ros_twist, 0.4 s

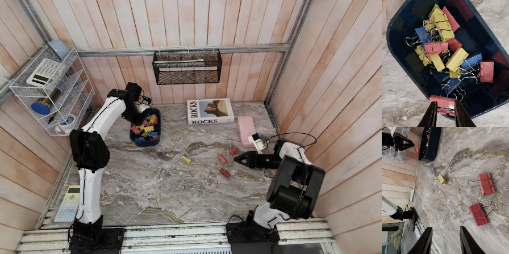R 255 -280 137, 35 81 -47, 22 -56 -80, 34. L 500 187 132, 29 1 -96, -55 -82 -17, 20. Camera -142 -72 857, 64 -1 -77, -4 -100 -2

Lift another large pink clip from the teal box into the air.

right_twist: {linear: {x: 0.002, y: -0.002, z: -0.001}, angular: {x: 0.00, y: 0.00, z: 0.00}}
right_gripper: {position: 0.034}
left_twist: {linear: {x: 0.000, y: 0.001, z: 0.001}, angular: {x: 0.00, y: 0.00, z: 0.00}}
left_gripper: {position: 0.008}
